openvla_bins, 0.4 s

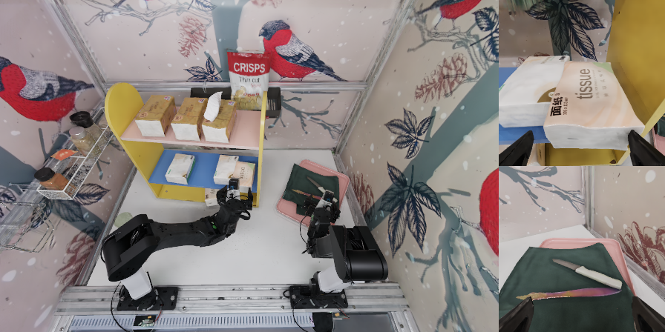R 316 148 897, 39 -56 73, 91 34 -22, 94. L -48 96 844, 14 -60 79, 99 12 -8, 92. Camera 899, 0 -64 -77

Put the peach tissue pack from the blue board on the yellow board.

128 128 128 128 128 128 255 133 120 136 127 129 126 254
